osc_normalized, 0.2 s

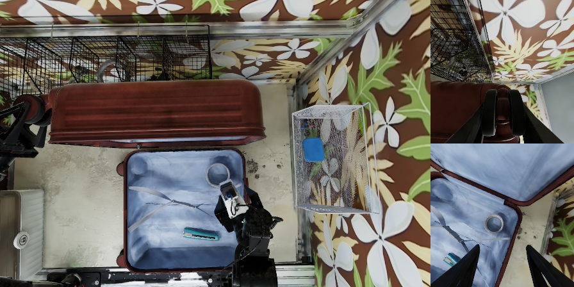R 352 -291 254, 59 17 -79, 39 -92 9, 72. L 549 109 483, 76 -65 -2, 2 0 100, 46. Camera 449 -241 933, 7 0 -100, -2 -100 0

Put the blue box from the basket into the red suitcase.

[0.050, -0.177, 0.232, 0.017, -0.100, -0.106, -0.58, 0.005, 0.001, -0.003, -0.002, 0.005, 0.000, 0.97]
